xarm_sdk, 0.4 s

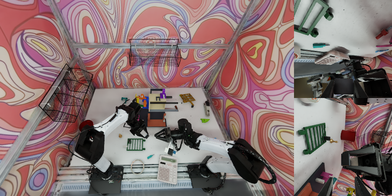R 176 -12 149, 3 96 -27, -4 27 96, 31. L 192 65 140, -31 -58 -76, 68 -68 25, 27. Camera -123 65 890, 64 -2 -77, -2 -100 1
right.set_servo_cartesian([175.5, -12.3, 148.9, 105.8, 3.0, 178.8])
right.set_gripper_position(289)
left.set_servo_cartesian([191.6, 65.0, 139.5, 161.8, 37.3, 33.7])
left.set_gripper_position(250)

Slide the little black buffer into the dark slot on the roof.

right.set_servo_cartesian([174.8, 4.4, 147.3, 105.0, 3.9, 178.8])
right.set_gripper_position(295)
left.set_servo_cartesian([191.6, 65.0, 139.5, 161.9, 37.4, 33.8])
left.set_gripper_position(0)
